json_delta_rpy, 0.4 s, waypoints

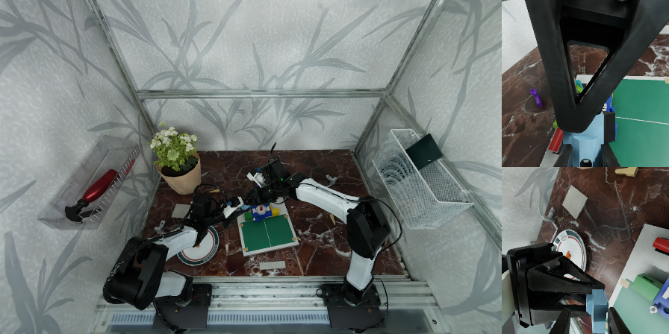R 303 69 171, 0 76 -65, 44 -58 -68, 31. L 291 97 137, 46 -81 -36, -89 -42 -19, 22. Camera -125 54 902, 64 0 -77, 0 -100 -1

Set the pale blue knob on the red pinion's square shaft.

{"right": {"position": {"x": -2.4, "y": -1.9, "z": -6.6}, "rotation": {"roll": -1.2, "pitch": 1.0, "yaw": -0.3}}, "left": {"position": {"x": 0.6, "y": -1.2, "z": 5.5}, "rotation": {"roll": -0.5, "pitch": -1.5, "yaw": -0.5}, "grip": 0.00}}
